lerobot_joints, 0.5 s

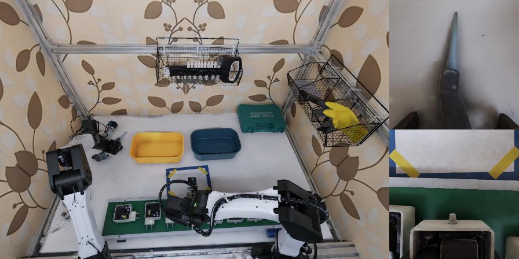R joints 72 101 67 -46 22 71, 168 1 75, 40 3 -91, -1 -100 -4, 59. L joints 13 135 99 -27 20 34, 545 371 16, 50 -23 -84, -44 -90 -2, 75. Camera -107 30 867, 65 -7 -76, -9 -100 2
{"right_j1.pos": 71.8, "right_j2.pos": 100.9, "right_j3.pos": 66.5, "right_j4.pos": -46.4, "right_j5.pos": 22.1, "right_j6.pos": 70.7, "right_grip.pos": 62, "left_j1.pos": 13.1, "left_j2.pos": 134.6, "left_j3.pos": 99.0, "left_j4.pos": -27.3, "left_j5.pos": 19.6, "left_j6.pos": 34.3, "left_grip.pos": 79}

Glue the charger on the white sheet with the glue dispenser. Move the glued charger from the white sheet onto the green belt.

{"right_j1.pos": 71.7, "right_j2.pos": 97.9, "right_j3.pos": 64.9, "right_j4.pos": -44.6, "right_j5.pos": 25.9, "right_j6.pos": 71.9, "right_grip.pos": 19, "left_j1.pos": 14.6, "left_j2.pos": 128.5, "left_j3.pos": 102.1, "left_j4.pos": -35.9, "left_j5.pos": 24.1, "left_j6.pos": 35.5, "left_grip.pos": 79}
